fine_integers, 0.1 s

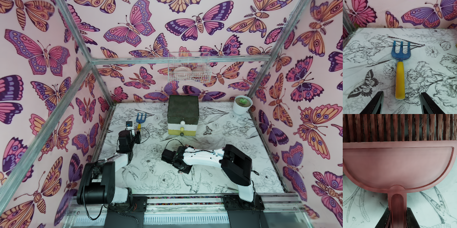R 186 -4 30, 19 -15 -97, -51 -86 3, 21. L 392 308 114, 90 0 -43, 0 -100 0, 47. Camera -105 61 898, 63 0 -78, -1 -100 -2
18640,-405,2951,29194,-7952,3409,2084,39201,30821,11389,26547,26,16748,4744

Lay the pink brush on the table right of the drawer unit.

20248,-3739,7692,29823,-7747,3830,0,39202,30821,11389,26536,24,16781,4786
